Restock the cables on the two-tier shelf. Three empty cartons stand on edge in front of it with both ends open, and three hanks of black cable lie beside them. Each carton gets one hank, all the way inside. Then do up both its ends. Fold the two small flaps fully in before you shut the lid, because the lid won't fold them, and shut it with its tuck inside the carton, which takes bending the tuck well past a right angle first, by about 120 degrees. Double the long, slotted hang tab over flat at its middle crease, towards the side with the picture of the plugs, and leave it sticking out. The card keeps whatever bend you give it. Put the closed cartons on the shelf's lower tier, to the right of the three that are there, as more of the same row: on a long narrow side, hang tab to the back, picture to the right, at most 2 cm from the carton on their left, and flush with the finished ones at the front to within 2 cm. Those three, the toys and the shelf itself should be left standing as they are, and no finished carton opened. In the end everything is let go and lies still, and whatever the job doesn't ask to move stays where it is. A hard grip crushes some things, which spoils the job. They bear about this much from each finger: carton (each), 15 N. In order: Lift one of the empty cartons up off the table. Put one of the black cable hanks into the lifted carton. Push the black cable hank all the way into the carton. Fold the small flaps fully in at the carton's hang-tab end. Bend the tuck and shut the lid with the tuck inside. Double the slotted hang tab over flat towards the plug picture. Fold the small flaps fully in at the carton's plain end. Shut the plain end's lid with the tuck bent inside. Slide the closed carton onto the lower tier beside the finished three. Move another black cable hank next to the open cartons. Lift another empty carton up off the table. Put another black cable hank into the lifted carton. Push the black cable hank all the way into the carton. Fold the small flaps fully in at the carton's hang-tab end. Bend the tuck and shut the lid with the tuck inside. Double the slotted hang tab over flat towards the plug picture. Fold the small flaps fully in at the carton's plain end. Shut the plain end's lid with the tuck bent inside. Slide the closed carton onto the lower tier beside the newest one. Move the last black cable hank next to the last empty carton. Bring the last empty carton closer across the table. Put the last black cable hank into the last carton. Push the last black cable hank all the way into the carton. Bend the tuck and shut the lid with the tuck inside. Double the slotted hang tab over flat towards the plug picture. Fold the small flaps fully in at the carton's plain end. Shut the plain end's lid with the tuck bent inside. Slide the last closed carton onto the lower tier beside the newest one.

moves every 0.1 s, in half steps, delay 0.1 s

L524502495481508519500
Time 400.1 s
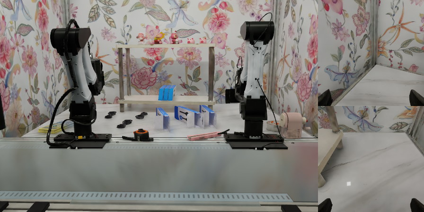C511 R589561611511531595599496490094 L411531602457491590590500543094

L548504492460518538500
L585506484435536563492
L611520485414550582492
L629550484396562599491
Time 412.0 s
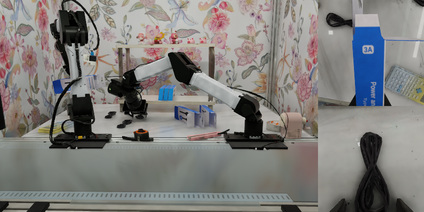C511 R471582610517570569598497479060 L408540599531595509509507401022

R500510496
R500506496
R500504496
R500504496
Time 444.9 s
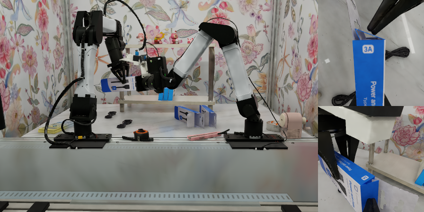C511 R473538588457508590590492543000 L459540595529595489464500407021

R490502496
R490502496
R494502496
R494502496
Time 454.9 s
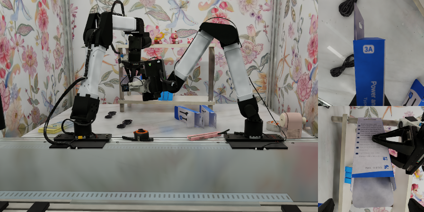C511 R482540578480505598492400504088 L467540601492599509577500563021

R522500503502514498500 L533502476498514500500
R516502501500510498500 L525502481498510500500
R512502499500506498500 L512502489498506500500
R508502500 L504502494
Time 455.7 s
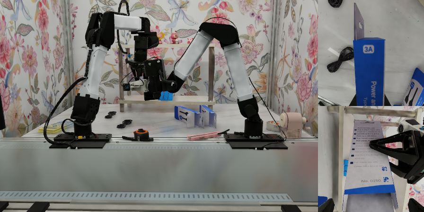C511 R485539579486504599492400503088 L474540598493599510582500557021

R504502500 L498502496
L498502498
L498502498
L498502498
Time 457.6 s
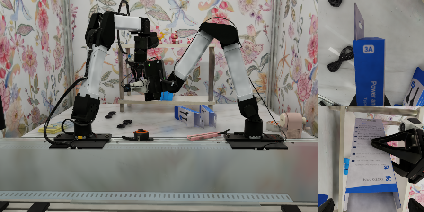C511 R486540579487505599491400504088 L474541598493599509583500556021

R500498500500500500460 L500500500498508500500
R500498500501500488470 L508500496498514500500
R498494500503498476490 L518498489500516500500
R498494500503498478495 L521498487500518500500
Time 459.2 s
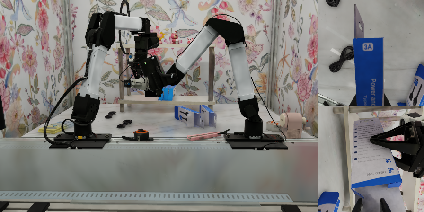C511 R487539574487513598515402515011 L474541597493599508585502552021

R509500474470506630489 L496498508502492500500
R513506483466508638500 L494498508504494500500
R513510487463510646500 L496498508
R508508494463516648500 L498498508
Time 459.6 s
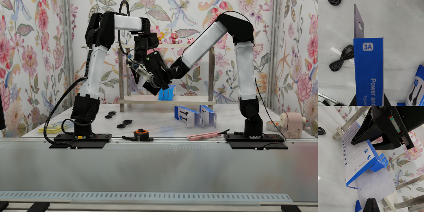C511 R489536572483515597566428523000 L473541597493599508584501554021

R506506498463522646500 L500498506
R502506500473516603500 L500498506
R498506498483510563500 L500498506
R496502498491504530500 L500498506
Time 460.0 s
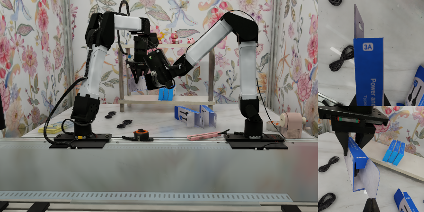C511 R490535571480518596596485523000 L473541597493599508584501555021

R496502498495502514500 L500498504
R496502498
R496500500
R494498500
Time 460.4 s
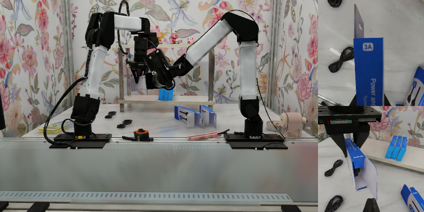C511 R491536571480519596598496521000 L473541598493599509584501555021

R494496500
R494496500
hold
hold
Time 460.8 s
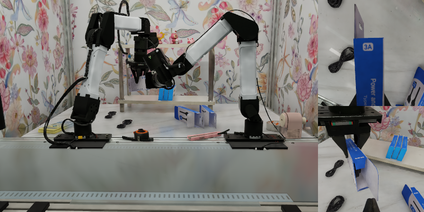C511 R490535571480519596598496521000 L473541598493599509584501555021

hold
hold
hold
hold
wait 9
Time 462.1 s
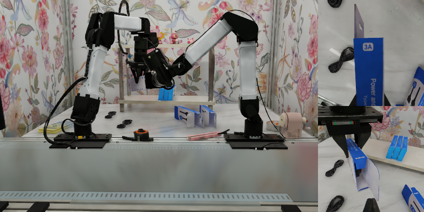C511 R490536571480519596598495521000 L473541598493599509584501555021

hold
R492520504492498494500
R482540507483496487500
R481544515486498493500
R487544521490500500500
R495530524494502502500
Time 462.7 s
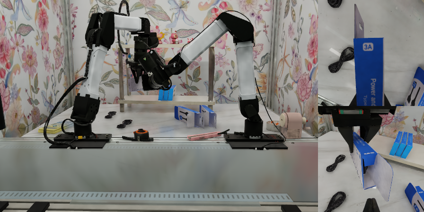C511 R486541573480525595597491523000 L473541598493599509584501555021

R497514526498502502500
R497500518
R496494510
R496492504
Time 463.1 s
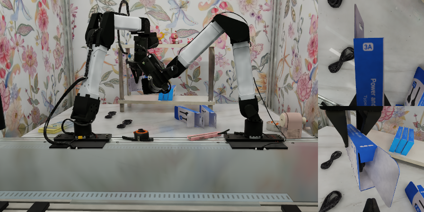C511 R487543575481527594597491522000 L473541598493599509584501555021

R496494502
R498496502
R498496502
R498496502
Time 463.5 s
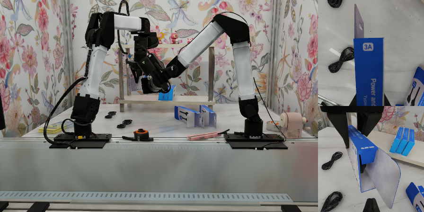C511 R486543575480526595597492522000 L473541598493599509584500555021

hold
hold
hold
hold
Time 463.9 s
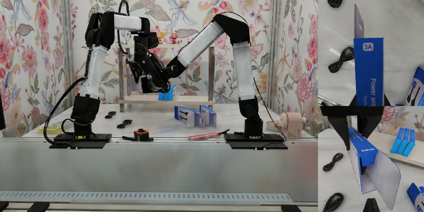C511 R486542576480526595597493522000 L473541598493599509584500555021

R506498504502504500500 L508500494498504500500
R512494503504508498500 L518500489498506500500
R514494505504508498500 L521500487498508500500
R514494503504510498500 L525500483498510500500
R516496503504508496500 L523500485498508500500
R516498503504508494500 L521500485498508500500
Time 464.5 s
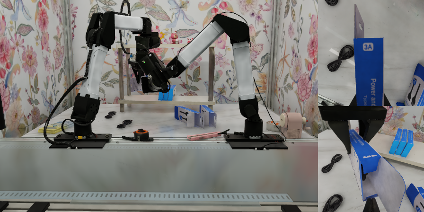C511 R487541576482525595598493521000 L476541596494599510586500552021

R516502501504506494500 L517500487498506500500
R514502501502506494500 L517500487498506500500
R512502501502506494500 L515500487498506500500
R512502501502506496500 L515502487498506498500
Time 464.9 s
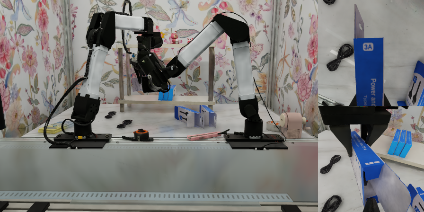C511 R487541576482524595598492520000 L477541595493599511586501550021

R510502502502504496500 L498502498496498498500
R506504500 L480502507496492498500
R511496483498502494500 L480502507494492498500
R517488467494502490500 L486502503496494498500
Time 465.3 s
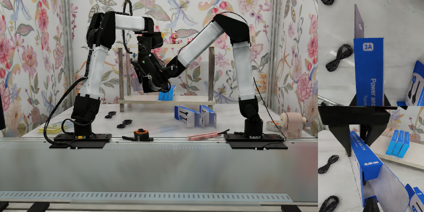C511 R488542576485524596598490518000 L476541596493599511586500551021

R518468457496502496500 L494502498
R518448451498500504500 L502502494
R520444461501500512500 L502500496
R519452475501500514500 L502500496
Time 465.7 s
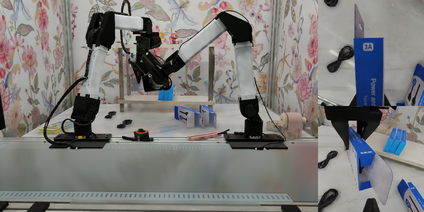C511 R489538571485526595598488519000 L476541597493599511585500552021

R515468485501500512500 L500500496
R510482490500500508500
R506488490
R506488490
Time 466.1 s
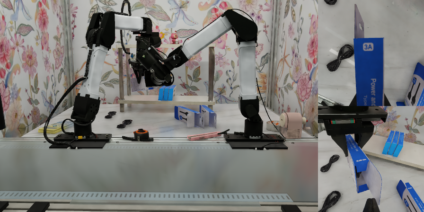C511 R491535570485526595598491518000 L476541596494599510585500552021

R506488490
R506488490
R506490492
R506492496
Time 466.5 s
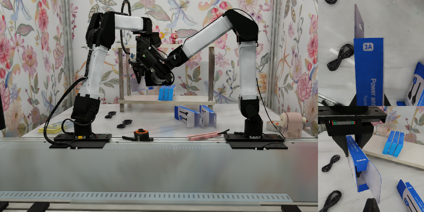C511 R491534569484525595598493518000 L476541596494599509585501552021

R504500498
R502506498
R502506500
R502506500
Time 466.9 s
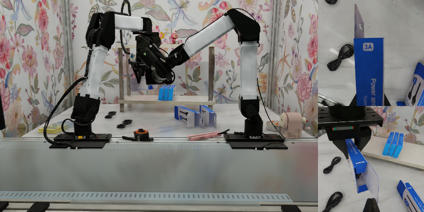C511 R491533569484525595598494518000 L476541596494599509585501552021

R500506500
hold
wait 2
R513502511498498500500
R525504521494496502500
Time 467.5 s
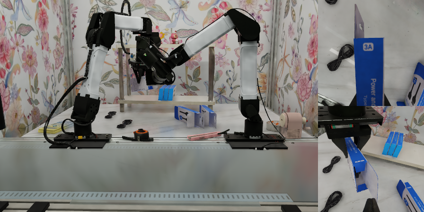C511 R492534569484525595598493518000 L476541596494599509585501552021

R527502531496496504500
R520492537498496506500
R498494536498496504500
R483500533500496500500
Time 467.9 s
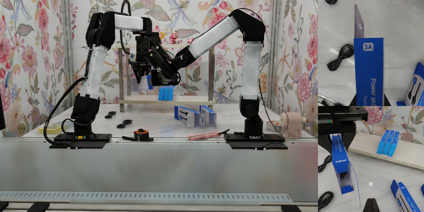C511 R497535573485526595598493517000 L476541596494599509585501552021

R473502517500496498500
R466504506500496496500
R460502494
R457494488
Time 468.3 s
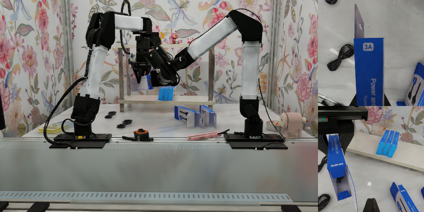C511 R496536575486527595598491517000 L476541596494599509585501552021

R459492484
R461494486498498504500
R470496499
R474498507498500506500
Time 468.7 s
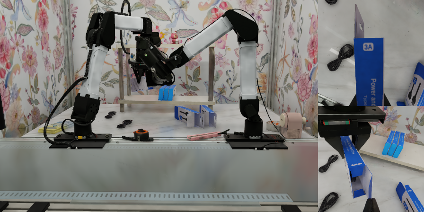C511 R491535573484527595598491519000 L476541596494599509585501552021

R479500515
R481500521
R483500523
R485500525500500504500
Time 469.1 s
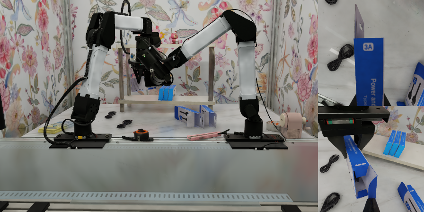C511 R490536573484527595598491519000 L476541596494599509585501552021

R485500519
R483502513
R482502509
R484502509
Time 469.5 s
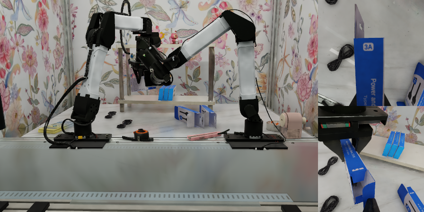C511 R490535575485526595598492518000 L476541596494599509585501552021

R484502509
R484502509
R486500509
R488500507 L504500498
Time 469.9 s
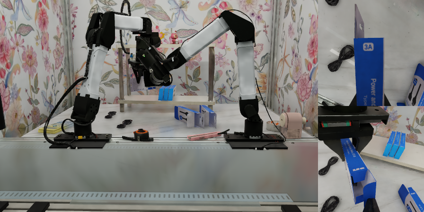C511 R489536576485526595598492518000 L475541596493599510585501553021

R492498502 L506500498
R496496500 L506500498
R500496500 L504500498
hold
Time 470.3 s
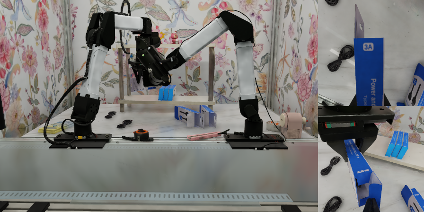C511 R488536576483527595598493519000 L475541596493599510585501553021

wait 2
R497492486496498502500
R493486474494496506500
R484478465493460516500
R482472459491426528500
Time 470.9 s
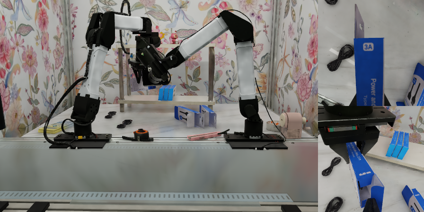C511 R487535576482528594598494521000 L475541596494599509585500553021

R498474460493396526500
R496466466495380526500
R499472482501378522500
R495486482503376518500
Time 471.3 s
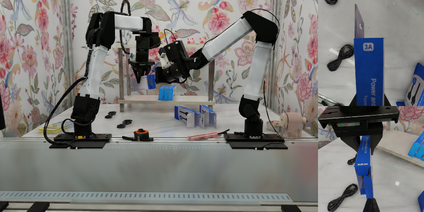C511 R493534574444530577582508557000 L475541596494599509585500553021

R494500490505398512500
R496506494504416510500
R484508491506446506500
R471514489506472502500
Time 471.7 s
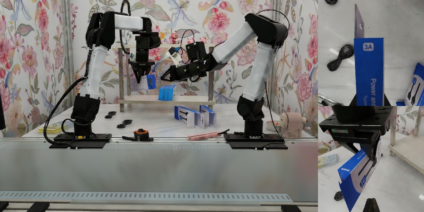C511 R498535583418527550554513583000 L475541596494599509585500553021

R463504482506484502500
R465492484506490502500
R469482479506494504500
R473480475504496504500
